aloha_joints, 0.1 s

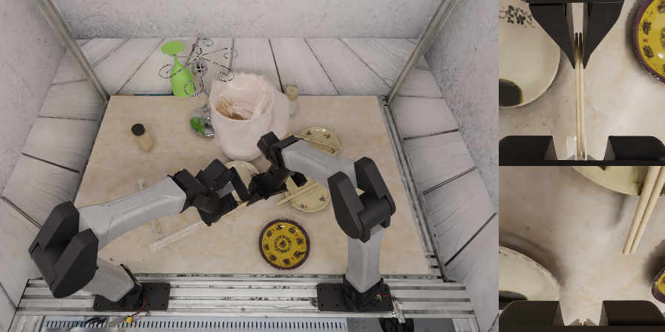R joints 32 115 80 -54 -24 93, 262 -13 60, -20 36 -91, -87 -49 -1, 7. L joints -45 90 60 -41 6 16, 206 88 68, 14 -29 -95, -89 -46 1, 12. Camera -82 -18 866, 51 0 -86, 0 -100 0
[-0.788, 1.579, 1.040, -0.717, 0.103, 0.284, 0.16, 0.551, 2.009, 1.401, -0.935, -0.426, 1.620, 0.10]

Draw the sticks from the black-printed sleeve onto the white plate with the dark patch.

[-0.778, 1.529, 0.993, -0.713, 0.103, 0.294, 0.11, 0.391, 2.032, 1.459, -1.065, -0.427, 1.426, 0.00]
